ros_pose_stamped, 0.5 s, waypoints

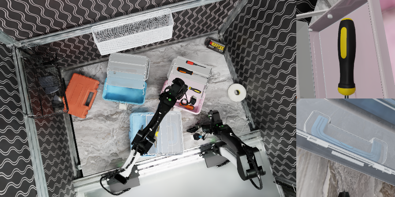R 154 -163 39, 13 84 -52, 95 5 32, 0. L 417 -209 105, 26 -70 -66, -49 50 -72, 3. Camera 212 85 1246, 17 -4 -98, -26 -97 0
right_pose: {position: {x: 0.1543, y: -0.1633, z: 0.0391}, orientation: {x: -0.543, y: -0.682, z: -0.425, w: 0.243}}
right_gripper: {position: 0.0000}
left_pose: {position: {x: 0.4165, y: -0.2086, z: 0.1047}, orientation: {x: -0.288, y: 0.866, z: -0.410, w: 0.013}}
left_gripper: {position: 0.0032}

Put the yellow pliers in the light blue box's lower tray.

right_pose: {position: {x: 0.1487, y: -0.1571, z: 0.0457}, orientation: {x: -0.528, y: -0.673, z: -0.445, w: 0.266}}
left_pose: {position: {x: 0.4172, y: -0.2095, z: 0.1053}, orientation: {x: -0.288, y: 0.865, z: -0.412, w: 0.016}}
left_gripper: {position: 0.0000}
